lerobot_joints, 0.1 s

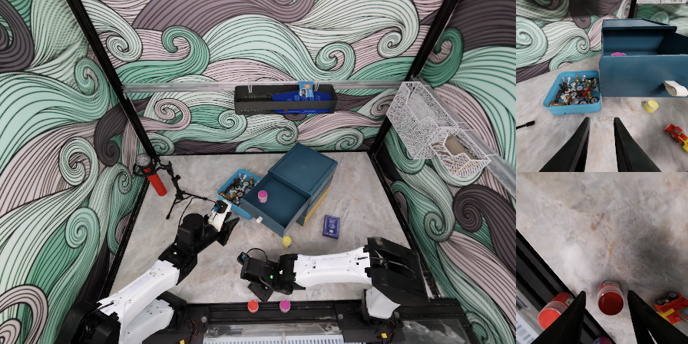R joints 77 98 55 -29 8 24, 102 37 36, 22 28 -93, 79 -62 0, 56. L joints -24 57 19 17 15 6, 279 127 158, 72 -61 -34, -65 -76 -1, 32. Camera -130 38 871, 65 0 -76, -2 -100 -1
{"right_j1.pos": 76.6, "right_j2.pos": 97.5, "right_j3.pos": 55.4, "right_j4.pos": -29.2, "right_j5.pos": 8.1, "right_j6.pos": 24.1, "right_grip.pos": 60, "left_j1.pos": -24.4, "left_j2.pos": 57.4, "left_j3.pos": 19.0, "left_j4.pos": 17.4, "left_j5.pos": 14.7, "left_j6.pos": 5.6, "left_grip.pos": 34}

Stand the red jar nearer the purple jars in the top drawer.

{"right_j1.pos": 76.2, "right_j2.pos": 99.4, "right_j3.pos": 53.8, "right_j4.pos": -27.1, "right_j5.pos": 7.8, "right_j6.pos": 23.3, "right_grip.pos": 60, "left_j1.pos": -24.4, "left_j2.pos": 57.4, "left_j3.pos": 19.0, "left_j4.pos": 17.4, "left_j5.pos": 14.7, "left_j6.pos": 5.6, "left_grip.pos": 35}
